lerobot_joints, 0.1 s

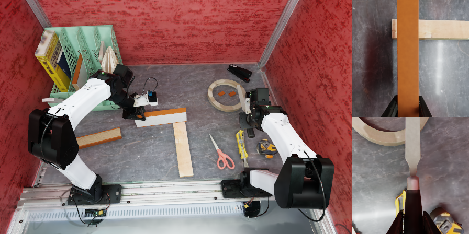R joints -3 66 43 -43 7 -4, 260 -345 116, 40 -17 -90, -5 -99 16, 22. L joints -21 95 78 -63 28 61, 281 110 159, -3 -48 -88, -100 -7 7, 22. Camera -164 -1 848, 53 -3 -85, -4 -100 1
{"right_j1.pos": -3.4, "right_j2.pos": 65.9, "right_j3.pos": 43.3, "right_j4.pos": -42.6, "right_j5.pos": 7.2, "right_j6.pos": -4.1, "right_grip.pos": 24, "left_j1.pos": -21.2, "left_j2.pos": 94.7, "left_j3.pos": 77.8, "left_j4.pos": -62.9, "left_j5.pos": 27.7, "left_j6.pos": 60.9, "left_grip.pos": 24}

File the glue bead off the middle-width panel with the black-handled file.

{"right_j1.pos": -14.4, "right_j2.pos": 70.5, "right_j3.pos": 48.2, "right_j4.pos": -38.7, "right_j5.pos": -1.7, "right_j6.pos": -16.7, "right_grip.pos": 0, "left_j1.pos": -16.8, "left_j2.pos": 87.5, "left_j3.pos": 77.4, "left_j4.pos": -64.5, "left_j5.pos": 27.9, "left_j6.pos": 57.3, "left_grip.pos": 0}
